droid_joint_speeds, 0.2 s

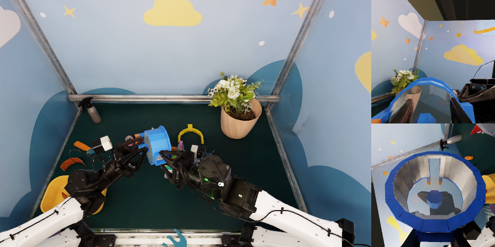R joints 63 55 54 -7 7 109, 183 2 360, 56 82 -15, -33 6 -94, 38. L joints -37 54 25 59 18 -25, 219 73 378, 48 -75 45, -88 -42 22, 48. Camera -117 -63 898, 63 0 -77, 0 -100 0

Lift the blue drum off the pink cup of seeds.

[0.00, 0.00, 0.00, 0.00, 0.00, 0.01, 1.00, 0.06, -0.15, -0.12, -0.04, 0.07, -0.03, 0.49]
